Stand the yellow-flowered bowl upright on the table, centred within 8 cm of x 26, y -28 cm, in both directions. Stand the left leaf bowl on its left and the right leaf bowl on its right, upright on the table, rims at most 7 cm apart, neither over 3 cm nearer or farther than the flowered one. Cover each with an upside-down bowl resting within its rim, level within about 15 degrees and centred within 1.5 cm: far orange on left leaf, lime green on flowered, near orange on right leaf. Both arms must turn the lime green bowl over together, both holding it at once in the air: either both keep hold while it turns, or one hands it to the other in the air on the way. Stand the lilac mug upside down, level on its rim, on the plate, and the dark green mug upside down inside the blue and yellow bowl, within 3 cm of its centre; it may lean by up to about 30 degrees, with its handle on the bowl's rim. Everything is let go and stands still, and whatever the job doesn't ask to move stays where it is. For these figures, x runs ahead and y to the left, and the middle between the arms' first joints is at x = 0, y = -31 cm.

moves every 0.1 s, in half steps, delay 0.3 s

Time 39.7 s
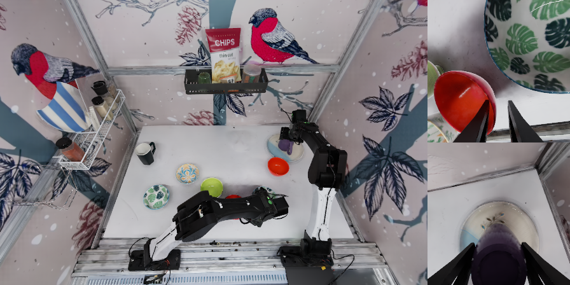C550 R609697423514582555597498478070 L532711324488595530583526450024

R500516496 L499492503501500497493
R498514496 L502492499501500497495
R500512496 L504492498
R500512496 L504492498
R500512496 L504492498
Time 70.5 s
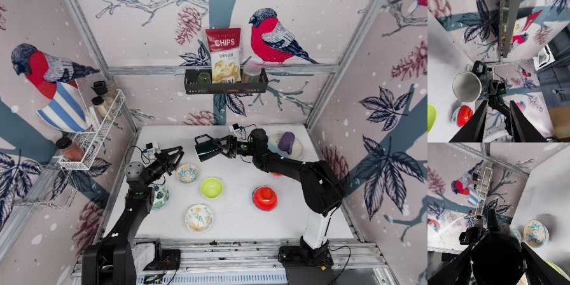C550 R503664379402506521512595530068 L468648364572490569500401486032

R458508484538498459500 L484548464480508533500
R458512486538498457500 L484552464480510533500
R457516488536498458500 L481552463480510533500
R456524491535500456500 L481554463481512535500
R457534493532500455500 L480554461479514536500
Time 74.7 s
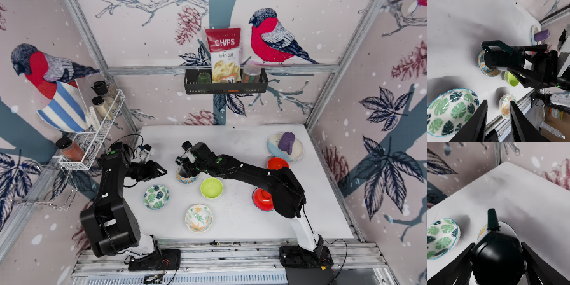C550 R473686374441563550568506573068 L442678354563571531577438487032

R501512502
R501518502
R501524502
R501526502
R501522502
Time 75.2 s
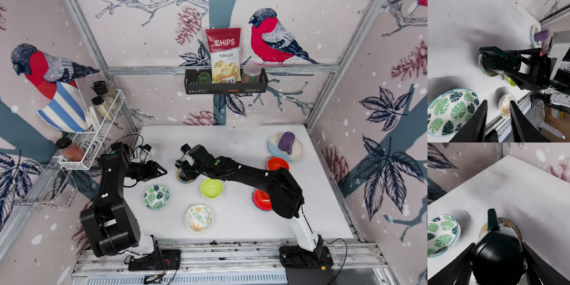C550 R472689372442566548567506574068 L442678354563571531577437487032

R501512502
R499506503
R501506502
R501506502
R501506502497502499521
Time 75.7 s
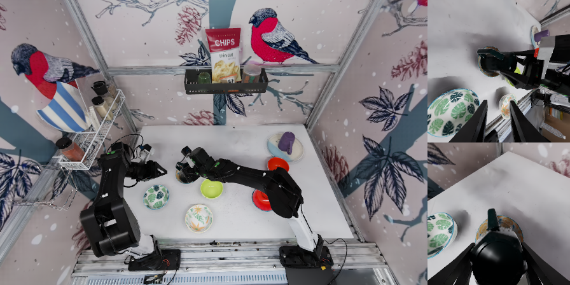C550 R472693372442566548567506574068 L442678355563571532577438487032

R503506501497502499521
R504508500497502497513
R511518495495502494500
R513520494494502492500
R511518495494500492500
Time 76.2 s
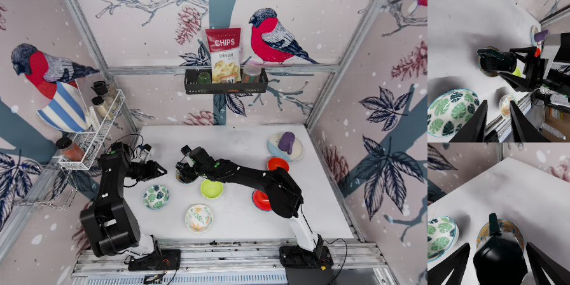C550 R471691372440563549567507574087 L442678355563571532577438487032

R517500490494500492500
R522480486495500494500
R540456482498500495500
R559432480498502496500
R554428484
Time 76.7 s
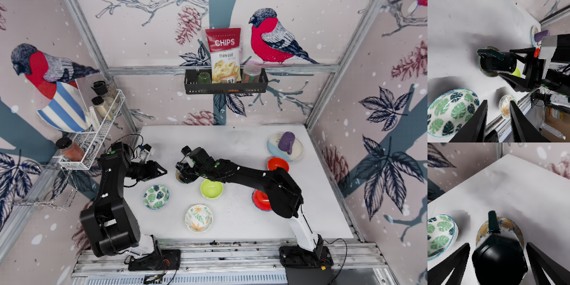C550 R472692372441565548568507573088 L442678355563571532577438487032

R568436485500502500500 L510504498500502504500
R580460488498502496500 L521508497500504509500
R599482486494504492500 L527510497499504513500
R602480487496504491494 L538512492499506518500
R599474486497502493494 L542514486499506522500
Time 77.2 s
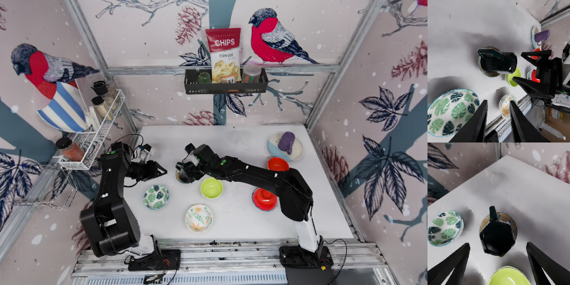C550 R480684368443567548568507573088 L442679355562572531578438487032

R597472482497500493487 L545514484500506524500
R599476482497498493487 L548518485500504529500
R601482481496498491487 L551522486499504531500
R600486479495498489487 L552522488500504533500
R598488480495498489487 L551522490500504533500
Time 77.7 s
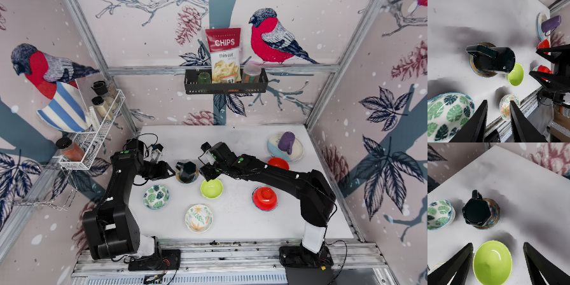C550 R496682367448571548572507569078 L450680354557578526582446482032

R599488477495496489487 L549524491500502535500
R600492474495496489487 L546524490500502535500
R600492474495496489487 L545524493501500537500
R600492473493496490489 L545524497499500538500
R597494472493496490494 L547522503501500537500
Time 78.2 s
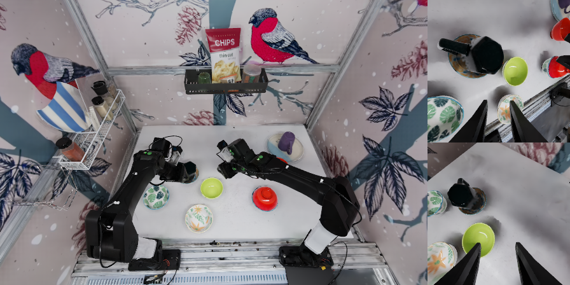C550 R516678365453575547575505566050 L465684351542588519589463473032

R598496469492496488500 L546520504501500537500
R597498467492494488500 L544518500501500537500
R597498467491494489500 L542520496499502538500
R597500467491494489500 L543520494499502538500
R596500465491494489500 L540522491499502538500
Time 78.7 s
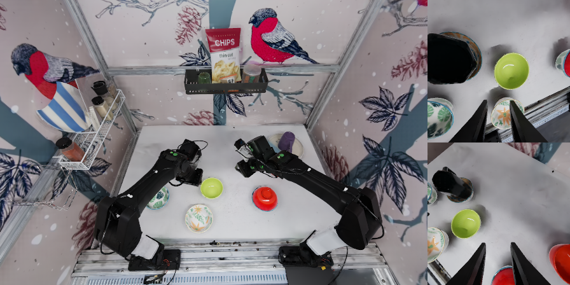C550 R535675364458578546577504563036 L478688350525596516592482466032

R593502463491492489500 L539520489499502538500
R592502461491492489500 L539520489498504540500
R591502459489492490500 L539520489498504540500
R591504459489492490500 L536520488498506540500
R589502460489492490500 L527522486498504540500
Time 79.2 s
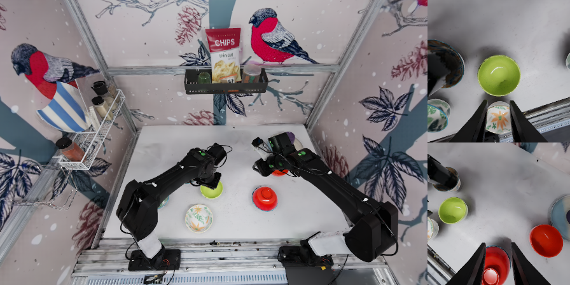C550 R552672362463581545579502561036 L491691349509599514592498460032

R587500459489490490500 L523522487498504538500
R583496460490490492500 L518522487499504538500
R579488462490490493500 L506526489499502531500
R568482467495490494500 L493528490501500526500
R554482469496488495500 L481526493499500522500
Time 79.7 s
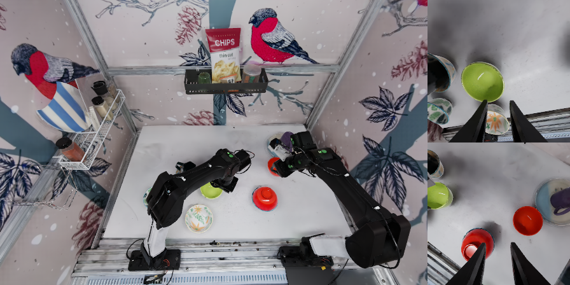C550 R574672359471586541582500558036 L505695348490599513587515453032

R541486469497488497500 L483522497501500517500
R523490472496488500500 L486516498501500513500
R517490475498490501500 L488508497502500510500
R514490478498490501500 L486506498502500510500
R515490480498492501500 L486506498502500510500
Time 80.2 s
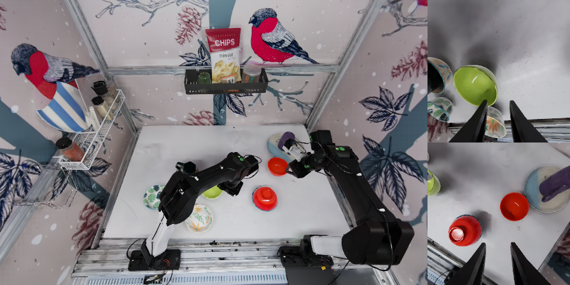C550 R588670357475589539582498557036 L508699347481597512585522452032

R516490482498492501500 L486506498502500510500
R511492482496492502500 L486506498502500510500
R511494482496494502500 L488506497500500509500
R510494482496494502500 L487508495499500507500
R509496485496494502500 L489508494499500507500
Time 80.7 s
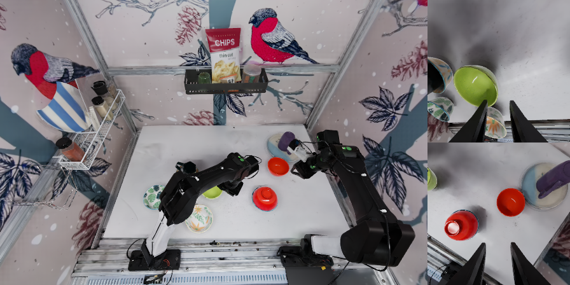C550 R592669356476589538582497558036 L508699347481597513584523452032

R502498486497494503500 L491504495
R496500486495494504500 L497500497
R494500487495494504500
R492500488495494504500
R492500488495494504500
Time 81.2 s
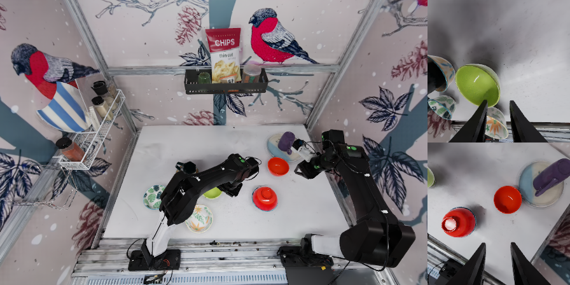C550 R595668355477590538582496558036 L506700347477596514583527452032

R495500489497496503500
R497500493
R498500496
hold
hold
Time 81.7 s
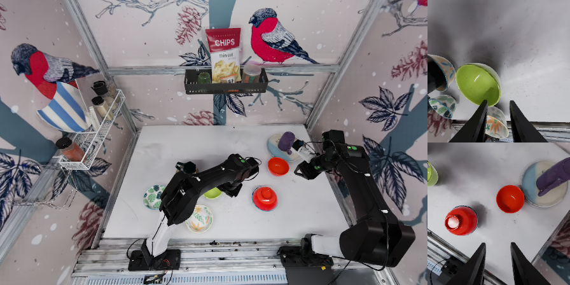C550 R595668354475590536580498560036 L506700347477596514583527452032

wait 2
L498514501
L495528504
L490546507
L490556511499500498500
L494552516
L497544519502502495500
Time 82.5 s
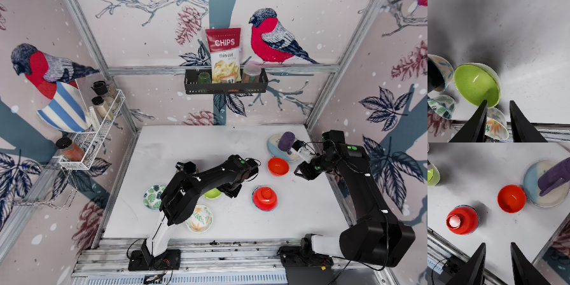C550 R595669354474590536580499560036 L505702346476596513583528452032

L499528518501502493500
L502514514502502495500
L503506512502502495494
L501504508500502496494
L501504506500502496487
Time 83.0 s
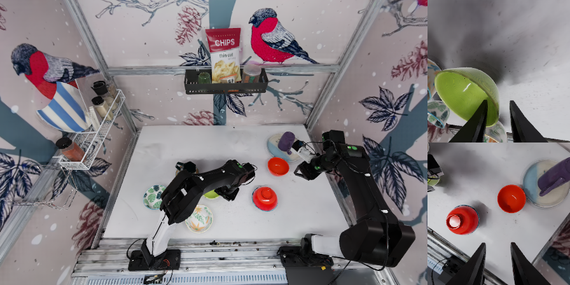C550 R595669354474590536580499560036 L503710347475596512583528452032

L498504505499502498487
L500502504499500498490
hold
hold
hold
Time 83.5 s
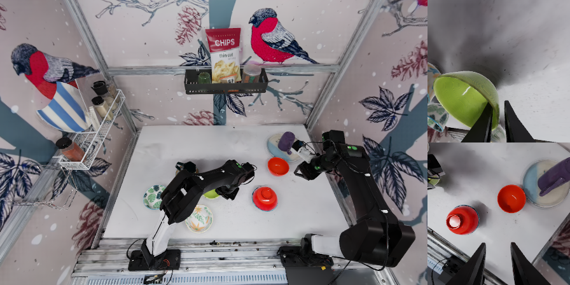C550 R595669354474590536580499560036 L504711348476596513583527451016

hold
hold
L500498500499500498495
L500498500500500500495
L500498500500500500494
L502498499500500500495
